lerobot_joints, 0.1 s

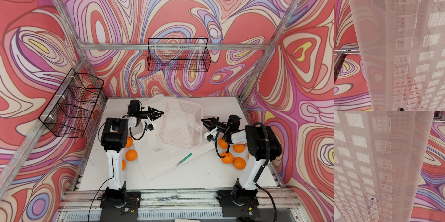R joints -2 112 43 54 -64 -105, 413 -174 119, 47 87 -11, 3 11 99, 16. L joints -7 127 77 27 79 114, 464 92 139, 8 -99 -7, 2 7 -100, 15. Camera -119 65 881, 63 -1 -77, -1 -100 0
{"right_j1.pos": -2.2, "right_j2.pos": 112.4, "right_j3.pos": 43.3, "right_j4.pos": 54.0, "right_j5.pos": -63.7, "right_j6.pos": -104.5, "right_grip.pos": 17, "left_j1.pos": -6.7, "left_j2.pos": 127.4, "left_j3.pos": 77.3, "left_j4.pos": 27.1, "left_j5.pos": 79.0, "left_j6.pos": 114.0, "left_grip.pos": 16}

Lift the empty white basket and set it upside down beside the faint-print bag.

{"right_j1.pos": -1.8, "right_j2.pos": 107.3, "right_j3.pos": 46.0, "right_j4.pos": 43.9, "right_j5.pos": -65.8, "right_j6.pos": -96.9, "right_grip.pos": 10, "left_j1.pos": -7.2, "left_j2.pos": 124.1, "left_j3.pos": 78.6, "left_j4.pos": 22.0, "left_j5.pos": 79.1, "left_j6.pos": 105.3, "left_grip.pos": 8}
